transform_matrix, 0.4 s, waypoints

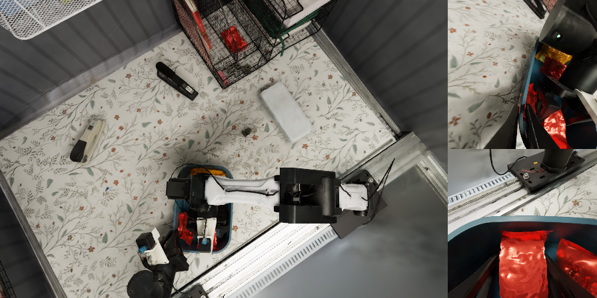R 141 107 17, -63 42 -65, 56 83 -2, 63. L 197 184 69, 58 -47 -66, -35 -88 31, 9. Camera 231 -6 774, 13 -9 -99, -55 -84 0
right matrix: -0.535 0.559 -0.634 0.141 0.375 0.829 0.415 0.107 0.757 -0.015 -0.653 0.017; gripper: 0.063
left matrix: 0.732 -0.350 0.585 0.197 -0.048 -0.882 -0.468 0.184 0.680 0.314 -0.663 0.069; gripper: 0.009

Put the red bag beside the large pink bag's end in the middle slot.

right matrix: -0.553 0.557 -0.620 0.141 0.375 0.831 0.411 0.107 0.744 -0.006 -0.668 0.018; gripper: 0.045
left matrix: 0.732 -0.351 0.584 0.197 -0.049 -0.882 -0.469 0.184 0.680 0.315 -0.663 0.069; gripper: 0.005
